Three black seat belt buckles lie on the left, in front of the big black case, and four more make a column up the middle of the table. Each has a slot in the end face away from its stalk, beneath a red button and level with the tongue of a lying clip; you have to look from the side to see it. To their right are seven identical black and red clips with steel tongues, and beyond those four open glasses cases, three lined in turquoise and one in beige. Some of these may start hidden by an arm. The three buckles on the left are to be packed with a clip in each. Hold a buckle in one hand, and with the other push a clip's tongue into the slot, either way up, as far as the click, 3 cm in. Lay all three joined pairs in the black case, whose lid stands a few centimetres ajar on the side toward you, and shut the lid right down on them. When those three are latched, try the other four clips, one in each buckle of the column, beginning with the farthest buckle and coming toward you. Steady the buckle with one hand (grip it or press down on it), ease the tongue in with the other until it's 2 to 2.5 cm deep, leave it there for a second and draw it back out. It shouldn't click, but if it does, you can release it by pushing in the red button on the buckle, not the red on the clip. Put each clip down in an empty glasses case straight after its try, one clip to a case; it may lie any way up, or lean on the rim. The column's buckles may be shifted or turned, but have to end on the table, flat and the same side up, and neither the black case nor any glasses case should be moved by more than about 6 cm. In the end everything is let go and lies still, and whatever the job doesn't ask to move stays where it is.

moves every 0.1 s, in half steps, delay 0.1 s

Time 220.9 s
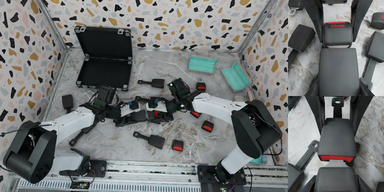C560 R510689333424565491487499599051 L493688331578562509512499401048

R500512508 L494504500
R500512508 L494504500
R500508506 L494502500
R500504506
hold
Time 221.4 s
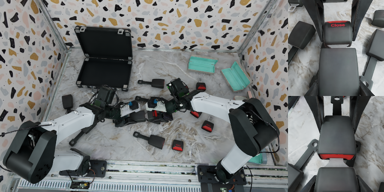C560 R510690333425565489487501599051 L492689331577563510513499401048

hold
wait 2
R496500498500500500490
R492496498502498502490
R492496500502498502525
R496496502502500502525
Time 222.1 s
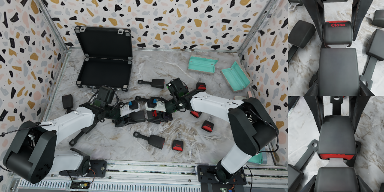C560 R510690333425565489487502599052 L492689331577563510514498401048

R496496502502500502523
R496496502 L504494504
R496496502 L506492506506502496490
R496496502 L506492506506502496490
R496498500 L506492506506502496490
R514486503 L506492506506502496490
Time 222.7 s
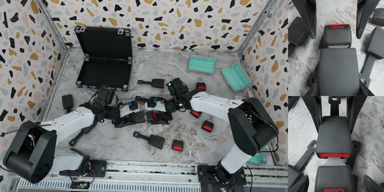C560 R509690333425565489487502599075 L491689331576564509514496401048

R532474504 L504494504
R554462505 L504496502
R570448507
R575448514504496504500 L494498510502502500490
R577458518502494504500 L487498521504504500490
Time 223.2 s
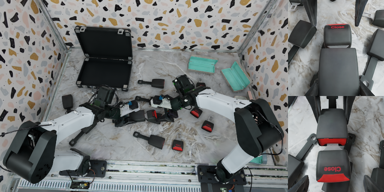C560 R517687337426566492490501599075 L492689332577563510514499401048

R577470520500494504500 L483498531506504500490
R573486526498494502500 L480496543508506500490
R566502531494496502500 L480494549510510500490
R562514535492496500500 L476492551512510499490
R543512518492494502500 L486494533508510500490
